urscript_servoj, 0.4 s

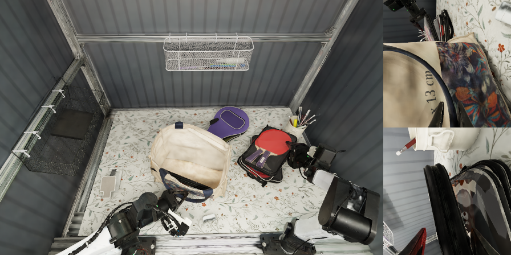R joints -28 84 34 16 -35 69, 372 -394 117, 87 19 -46, -46 -8 -89, 55. L joints -55 26 12 -7 0 95, 149 90 151, 53 -77 -35, -13 34 -93, 15. Camera -118 63 893, 63 -1 -78, -2 -100 -1
servoj([-0.4879, 1.4671, 0.5895, 0.2787, -0.6138, 1.2076]) # right
rq_move(101) # right
servoj([-0.9582, 0.4536, 0.2140, -0.1227, 0.0058, 1.6626]) # left
rq_move(212) # left

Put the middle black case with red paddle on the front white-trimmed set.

servoj([-0.6088, 1.2746, 0.6726, -0.2320, -0.7338, 0.8796]) # right
rq_move(255) # left
